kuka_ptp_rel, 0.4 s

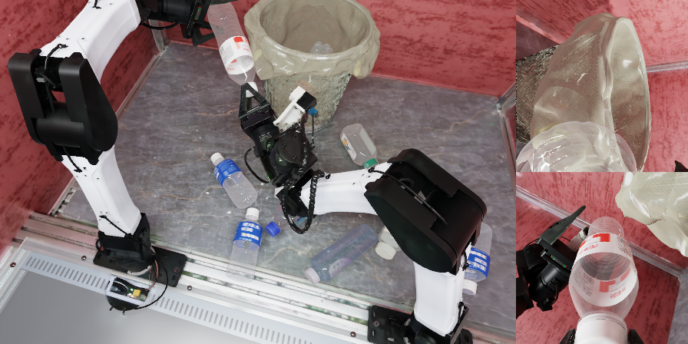R joints 60 117 62 73 24 61, 330 135 246, 78 56 27, 43 -17 -89, 30. L joints 8 104 101 -34 54 -42, 485 230 310, 57 -74 -36, -1 -45 89, 86. Camera -120 2 701, 51 13 -85, 25 -97 0

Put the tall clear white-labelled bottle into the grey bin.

R: PTP_REL {A1 0.12, A2 0.05, A3 0.17, A4 -0.10, A5 0.11, A6 -0.04}
R: GRIP(16.2)
L: PTP_REL {A1 0.99, A2 10.33, A3 17.91, A4 -18.08, A5 3.64, A6 9.68}
L: GRIP(85.4)
